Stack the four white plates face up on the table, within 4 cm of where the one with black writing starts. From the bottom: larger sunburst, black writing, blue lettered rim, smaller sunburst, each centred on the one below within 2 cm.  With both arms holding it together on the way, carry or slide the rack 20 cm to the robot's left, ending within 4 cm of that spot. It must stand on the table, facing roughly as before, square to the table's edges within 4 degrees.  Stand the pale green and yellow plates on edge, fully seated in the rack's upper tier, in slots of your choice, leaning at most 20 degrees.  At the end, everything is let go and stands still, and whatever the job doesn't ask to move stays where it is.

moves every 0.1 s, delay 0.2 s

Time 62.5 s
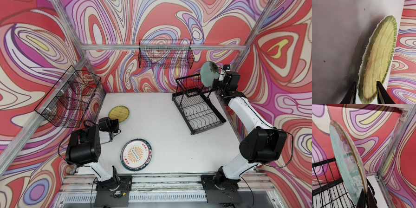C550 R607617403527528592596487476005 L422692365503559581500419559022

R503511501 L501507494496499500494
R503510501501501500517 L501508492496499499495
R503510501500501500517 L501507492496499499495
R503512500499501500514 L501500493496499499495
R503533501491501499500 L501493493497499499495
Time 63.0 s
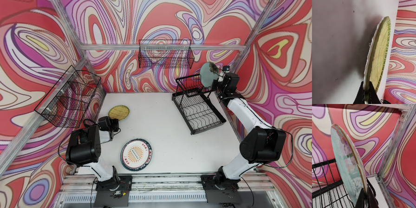C550 R607614403527522594596489475014 L422689367502556583501417556006

R502550500485501499500 L500483494497499499495
R500555498483501499500 L500475497
R498551491483500499500 L502465500500502500495
R496542485485500499500 L503457505503503500495
R494533476487500499500 L510457506507509500495
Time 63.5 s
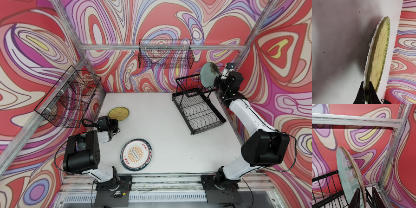C550 R607609402527514595596492474021 L422687363501562578499422562006

R493524470489501499500 L517458507510515500495
R493520465489501499500 L527468504513522500495
R494521464489500499500 L534474502514527499495
R512528474488501499500 L538476501516529499495
R529533485487501499500 L539476499516529499495
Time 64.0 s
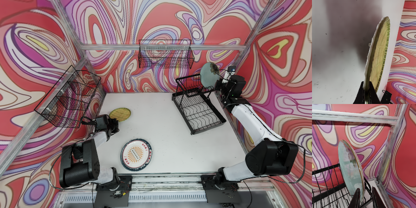C550 R605608392527515595596492474021 L427682359510565575503425566006

R532538496486500499500 L533473503517525499495
R536542497485499499500 L533472503518526499495
R532540497486496499500 L536474502518527499495
R523539498486495499500 L532475503518524499495
R522539499486496499500 L536476501518526498495
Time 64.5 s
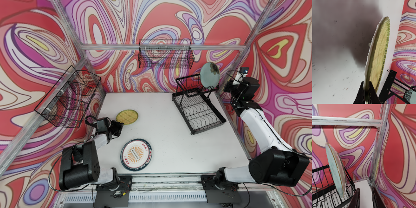C550 R618605386531514594595492470021 L438683354532562571515422561006

R517539501486495500500 L536476501519527498495
R511539503486495500500 L531476504518524498495
R506538504487496500500 L530479503517523498495
R499537506487496500500 L527481503517521497495
R497536506488497501500 L526481503516520497495
